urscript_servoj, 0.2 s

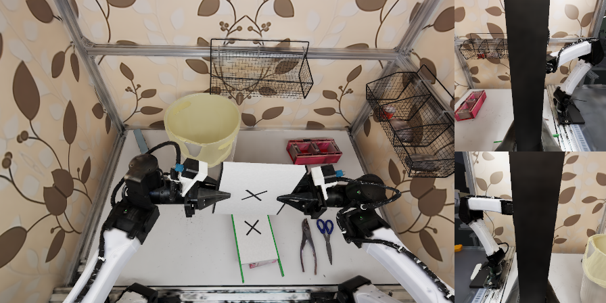R joints 19 59 42 34 -71 15, 195 -71 383, 0 99 10, 100 0 2, 16. L joints -20 59 58 -6 70 8, 194 67 403, 0 -100 -4, -100 0 -1, 16. Camera -91 80 921, 61 -3 -79, -3 -100 2
servoj([0.3255, 1.0252, 0.7301, 0.5986, -1.2346, 0.2701]) # right
rq_move(211) # right
servoj([-0.3478, 1.0344, 1.0206, -0.1069, 1.2187, 0.1349]) # left
rq_move(211) # left

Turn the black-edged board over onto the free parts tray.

servoj([0.3247, 1.0227, 0.7294, 0.5737, -1.2385, -0.0057]) # right
rq_move(255) # right
servoj([-0.3402, 1.0512, 1.0326, -0.1228, 1.2474, 0.4070]) # left
rq_move(255) # left
